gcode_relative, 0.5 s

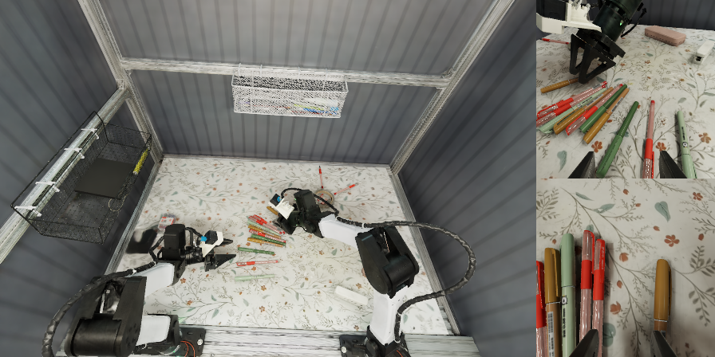R 410 -11 41, 39 60 -70, 85 -52 3, 39. L 254 151 97, 30 -92 -25, -95 -31 0, 50. Camera -69 31 871, 63 0 -77, 4 -100 2

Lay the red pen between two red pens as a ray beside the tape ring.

T1 G91 G1 X0.2 Y0.1 Z-0.1 A0.2 B0.1 C-0.2 S39.8
T2 G91 G1 X0.0 Y0.0 Z0.0 A0.0 B0.0 C0.0 S50.3
